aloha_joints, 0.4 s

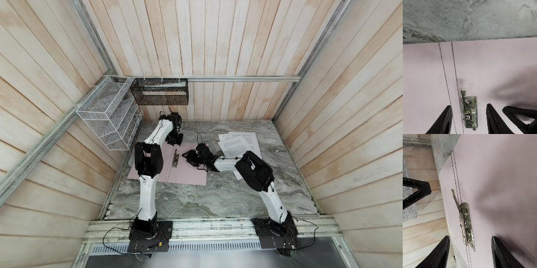R joints 46 132 79 22 -16 79, 382 155 33, 38 79 -48, -19 -45 -88, 51. L joints -10 134 122 -75 1 -2, 462 216 70, 5 -3 -100, -14 -99 2, 42. Camera -50 62 802, 63 -1 -77, -2 -100 0
[-0.174, 2.337, 2.130, -1.307, 0.023, -0.036, 0.45, 0.805, 2.307, 1.380, 0.392, -0.288, 1.377, 0.55]

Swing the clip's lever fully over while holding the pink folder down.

[-0.115, 1.932, 1.596, -1.085, 0.184, -0.100, 0.53, 0.814, 2.195, 1.382, 0.259, -0.270, 1.406, 0.56]
